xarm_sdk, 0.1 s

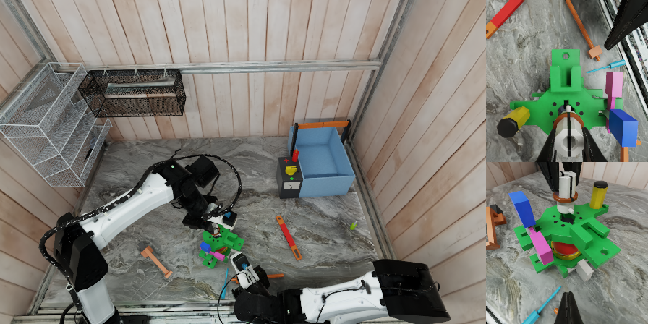R 134 -61 103, 77 48 -42, 53 -85 -1, 0. L 238 8 168, -16 -32 -93, -91 42 1, 24. Camera -115 -96 903, 63 1 -78, -2 -100 -3
right.set_servo_cartesian([133.9, -61.5, 103.1, -178.7, -65.0, 30.7])
right.set_gripper_position(0)
left.set_servo_cartesian([237.7, 8.5, 168.2, 179.5, -21.1, -115.0])
left.set_gripper_position(215)

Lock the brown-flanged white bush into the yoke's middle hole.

right.set_servo_cartesian([133.1, -61.5, 101.2, -179.2, -64.5, 31.5])
left.set_servo_cartesian([238.9, 5.8, 161.8, 179.5, -22.1, -115.3])
left.set_gripper_position(0)
